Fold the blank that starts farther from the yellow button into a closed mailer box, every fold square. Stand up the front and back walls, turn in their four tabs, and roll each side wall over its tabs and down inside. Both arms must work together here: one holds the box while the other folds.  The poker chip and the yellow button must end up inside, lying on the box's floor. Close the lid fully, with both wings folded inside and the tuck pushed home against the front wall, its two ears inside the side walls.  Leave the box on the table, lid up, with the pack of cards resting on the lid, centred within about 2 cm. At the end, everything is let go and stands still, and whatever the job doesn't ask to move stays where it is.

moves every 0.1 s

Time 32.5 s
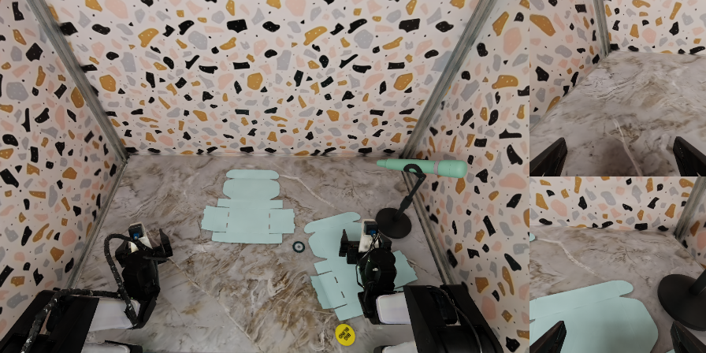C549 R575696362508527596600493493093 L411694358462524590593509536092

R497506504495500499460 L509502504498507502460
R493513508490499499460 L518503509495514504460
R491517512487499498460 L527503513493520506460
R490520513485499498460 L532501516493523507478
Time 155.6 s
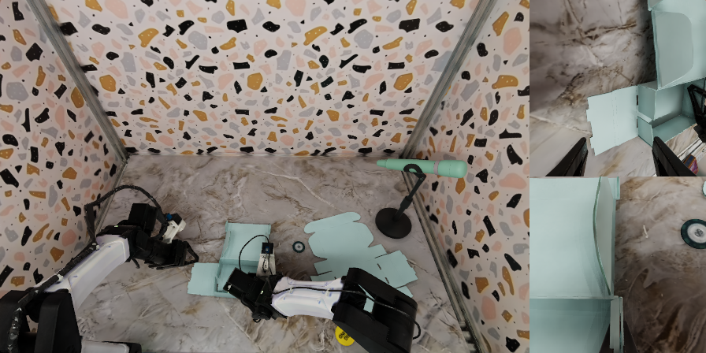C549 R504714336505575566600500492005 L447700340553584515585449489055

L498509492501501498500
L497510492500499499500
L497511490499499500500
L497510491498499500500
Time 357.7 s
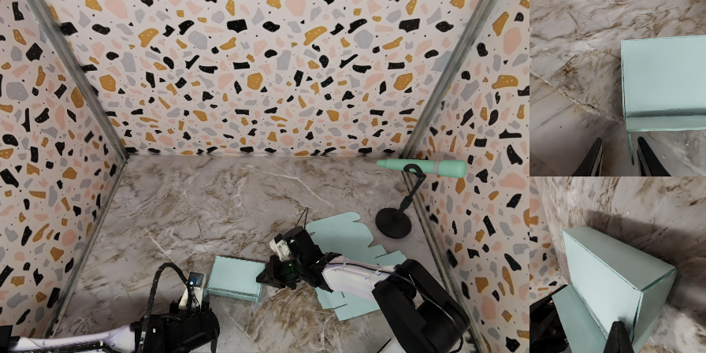C549 R497707329423564503563577496000 L459706318511567574598505482029

R505509495497500496500 L508499501499502496500
R505509495497501496500 L508499501499502496500
R505508495497500497500 L507499501499501497500
R505509495497500496500 L504499501
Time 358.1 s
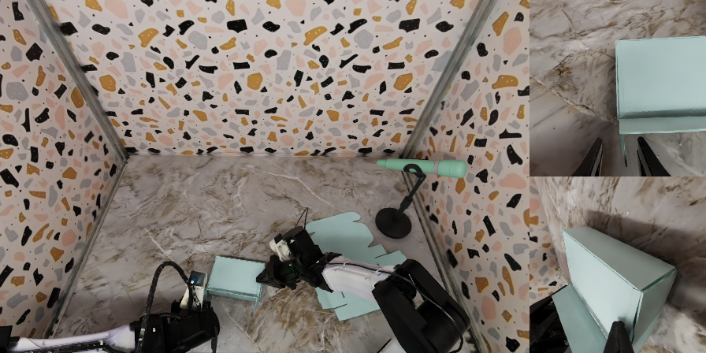C549 R497707329423564503563577496000 L460706318513567573598501481029

R505509495496500496500 L503499501
R505509495496500496500 L502499501
R505508495497500497500
R505508495497500496500
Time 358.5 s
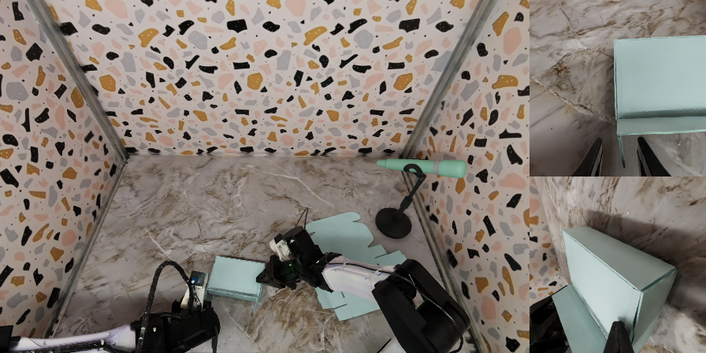C549 R497707329423564503563577496000 L460706318514568572598501481029

R505509495497500496500 L501498500
R505509495497500496500 L501498500
R505509495497501496500 L501498501
R505509495497500496500 L501498501
R505509495497500496500
R505509495497500496500 L500499500501500500471
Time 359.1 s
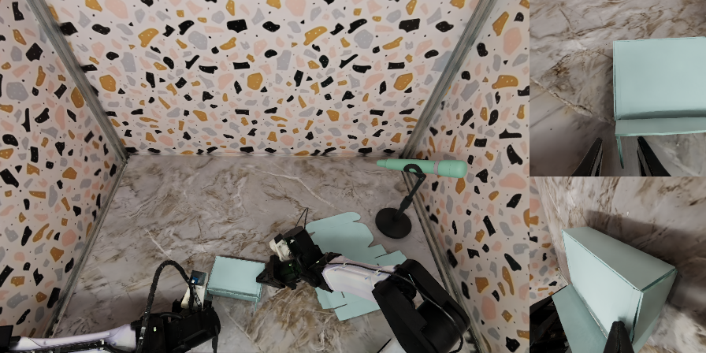C549 R497707329423564503563577496000 L461706318514568572598501481021

R505509495497501496500 L499499500501500500471
R505508495497500497500 L499499500501500500488
R505509496497501496500
R505509495496501496500
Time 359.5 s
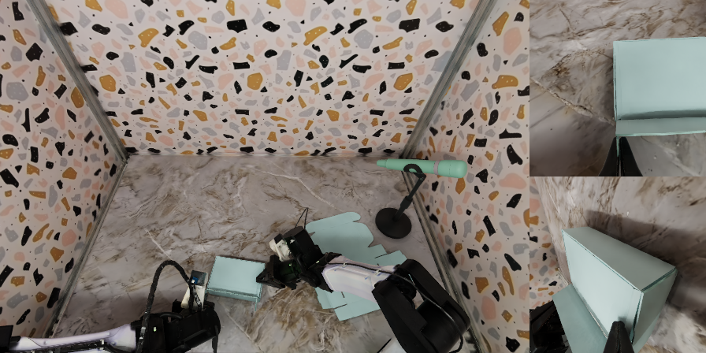C549 R497707329423564503563577496000 L461706318514568572598501481000

R505509495496501496500
R505509495497500496500
R505509495497500496500
R505509495497501496500
R505509495497501496500
R505509495496501496500
R505509495496501496500
R505509495497501496500
R505509496497501496500
R505509496497501496500
R505509496497501496500
R505509496497501496500 L499500501500499500530
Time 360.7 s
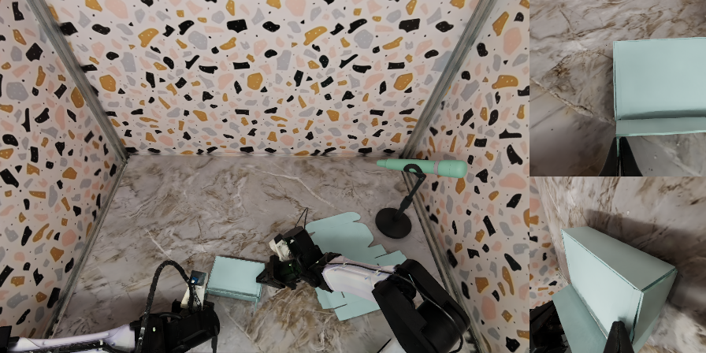C549 R497707329423564503563577496000 L461706318514567573598501480000

R505509496497501496500 L499500501500499500530
R505509496497501496500 L500501500500500500520
R506509496497501496500 L501503498
R506509496497501496500 L501503498
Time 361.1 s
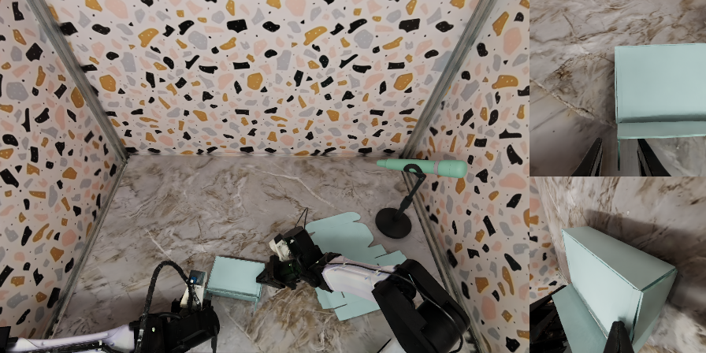C549 R497707329423564503563577496000 L460705318514566574598501481029

R505509496497501496500 L500504498
R505509496497501496500 L500504499
R505509496497501496500 L500504499
R505509496497501496500 L500504498
R505509496497501496500 L500503498
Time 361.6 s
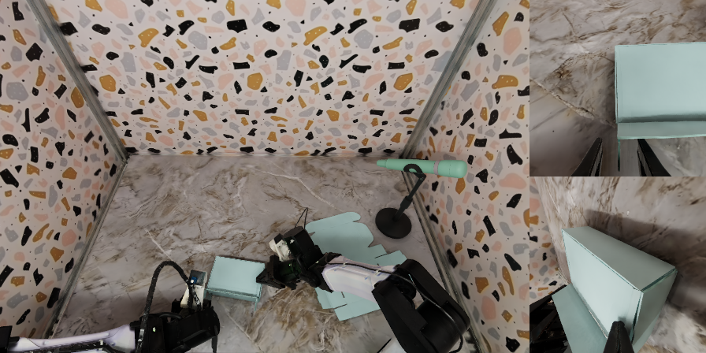C549 R497707329423564503563577496000 L460705318513566574598501481029

R505509496497501496500 L500502499
R505509496497501496500
R505509496497501496500 L500501499
R505509496497501496500 L501501498
R505509496497501496500
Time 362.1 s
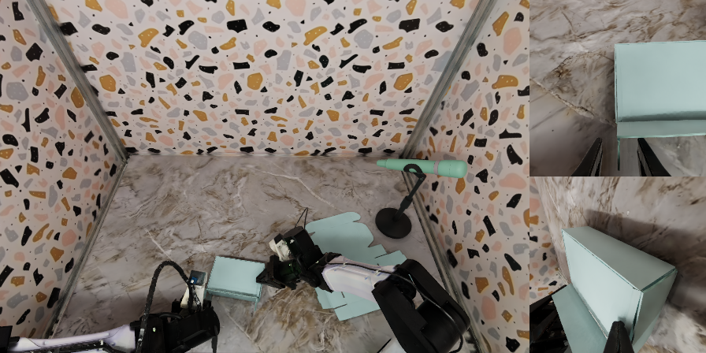C549 R497707329423564503563577496000 L460706318514567573598501481029

R506509496497501496500
R505509496497501496500 L490498493499497503500
R505509496497501496500 L481496487498494505500
R505509496497501496500 L484486481499494504500
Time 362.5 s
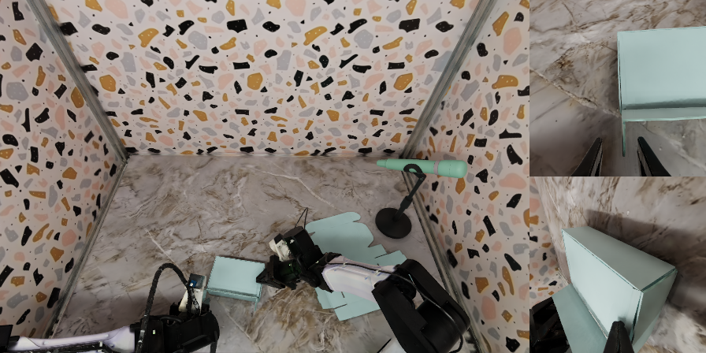C549 R497707329423564503563577496000 L458707315511569571598504481029

R505509496497501496500 L491473480502494500500
R505509496497501496500 L509469485504495495500
R505509496497501496500 L520473491504494493500
R505509496497501496500 L521480496504494494500
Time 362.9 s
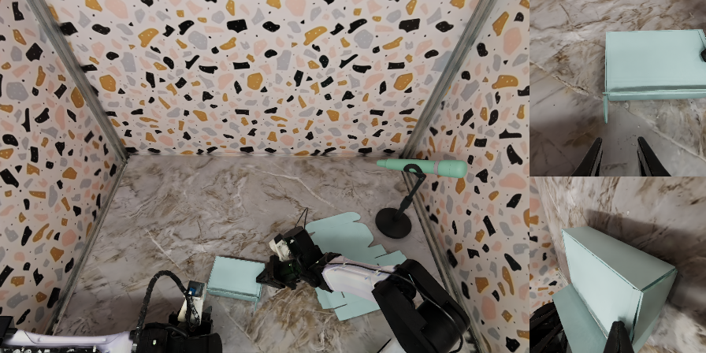C549 R497707329423564503563577496000 L463701308514569571598499481029

R506509496497501496500 L528485498504494496500
R506509496497501496500 L533488498504494497500
R505509496497501496500 L531488500504495498500
R505509496497501496500 L533489500504495498500
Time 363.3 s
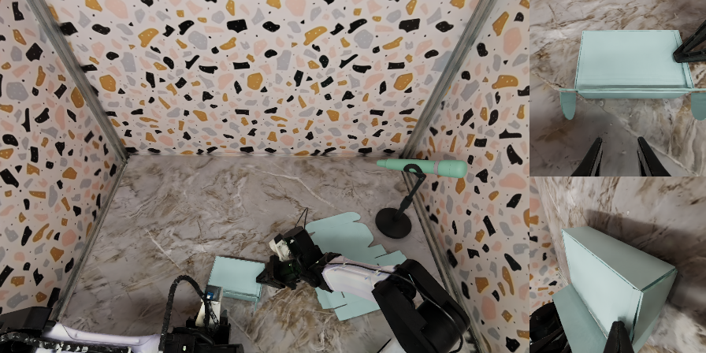C549 R497707329423564503563577496000 L473700306512570571599499484029

R505509496497501496500 L535489499504495498500
R505509496497501496500 L532489499504496499500
R505509496497501496500 L530490500504496499500
R505509496497501496500 L524490501504496499500
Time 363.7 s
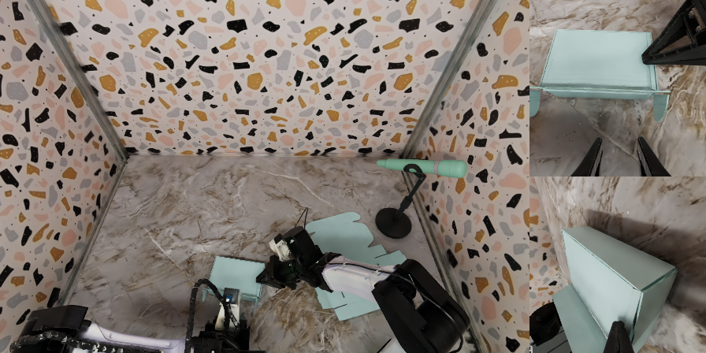C549 R497707329423564503563577496000 L485700304512570571599496487029

R505509496497501496500 L522490501504496501500
R506509496497501496500 L518491501504497501500
R505509496497501496500 L513491502504497502500
R505509496497501496500 L509492502504498502500
